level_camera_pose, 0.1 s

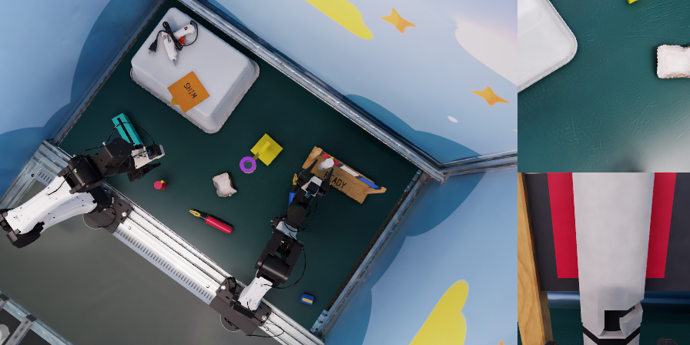R 213 1346 114, 52 -12 84, 85 0 -53, 56. L -321 1246 133, 59 78 21, 34 0 -94, 39. Camera 1471, 0 100 7, 100 0 0
R553837279552488584585500447056 L420812283559578521534500406039

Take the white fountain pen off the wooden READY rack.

R554843280553495585585499447056
